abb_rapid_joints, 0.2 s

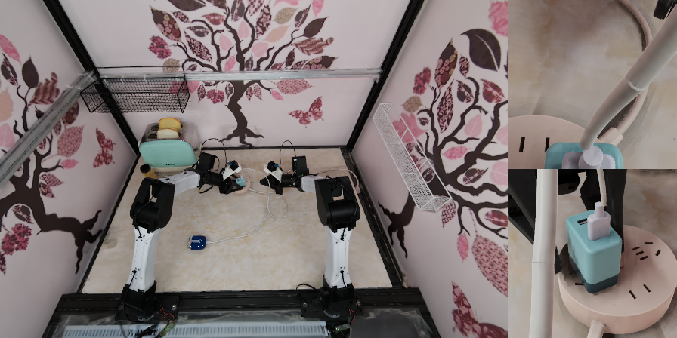R joints 7 125 76 2 -62 -43, 461 -95 82, 21 92 -34, 98 -22 0, 0. L joints -18 134 94 -13 48 37, 476 14 50, 16 -82 -55, -96 -25 10, 46. Camera -123 -56 869, 64 0 -77, -2 -100 -1
T_ROB_R: MoveAbsJ [7.3,124.6,76.2,1.9,-62.0,-43.1], vmax, fine, tool0;
T_ROB_R: g_MoveTo 0.0;
T_ROB_L: MoveAbsJ [-17.9,133.7,94.3,-13.0,47.6,36.8], vmax, fine, tool0;
T_ROB_L: g_MoveTo 45.6;

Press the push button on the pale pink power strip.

T_ROB_L: MoveAbsJ [-18.1,133.3,94.5,-13.1,47.5,37.5], vmax, fine, tool0;
T_ROB_L: g_MoveTo 45.5;
